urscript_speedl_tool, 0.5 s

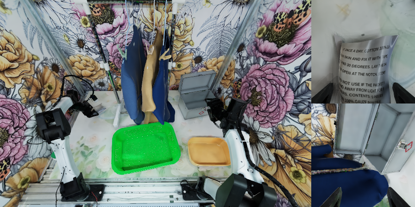R 296 540 446, -20 44 88, 37 86 -34, 70. L -475 771 579, 36 86 36, 71 -1 -71, 91. Camera 795, 0 76 65, 100 0 0

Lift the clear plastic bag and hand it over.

speedl(in_tool([0.000, 0.000, 0.000, 0.00, 0.00, 0.00]), a=5) # right
rq_move(63) # right
speedl(in_tool([0.000, -0.001, 0.000, -0.01, 0.00, 0.01]), a=5) # left
rq_move(74) # left
